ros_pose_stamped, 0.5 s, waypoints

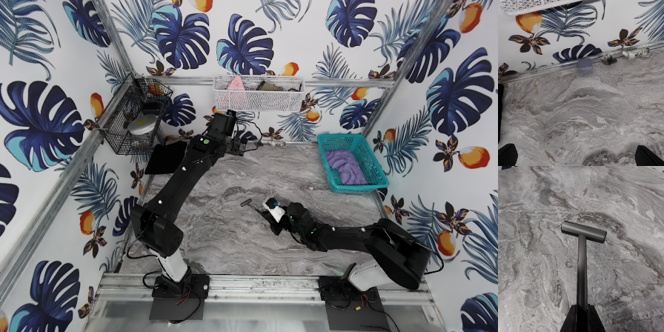R 254 -5 87, 52 72 -46, 81 -58 0, 9. L 451 142 313, 77 -8 -63, -20 -97 -12, 93. Camera -125 63 881, 63 0 -78, 1 -100 1
right_pose: {position: {x: 0.2539, y: -0.0049, z: 0.0873}, orientation: {x: -0.759, y: -0.392, z: -0.463, w: 0.237}}
right_gripper: {position: 0.0091}
left_pose: {position: {x: 0.4508, y: 0.1419, z: 0.3128}, orientation: {x: -0.895, y: 0.117, z: -0.431, w: 0.009}}
left_gripper: {position: 0.0925}

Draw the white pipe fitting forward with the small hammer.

right_pose: {position: {x: 0.3248, y: -0.0285, z: 0.0908}, orientation: {x: -0.791, y: -0.347, z: -0.457, w: 0.213}}
right_gripper: {position: 0.0000}
left_pose: {position: {x: 0.4509, y: 0.1420, z: 0.3131}, orientation: {x: -0.894, y: 0.117, z: -0.432, w: 0.009}}
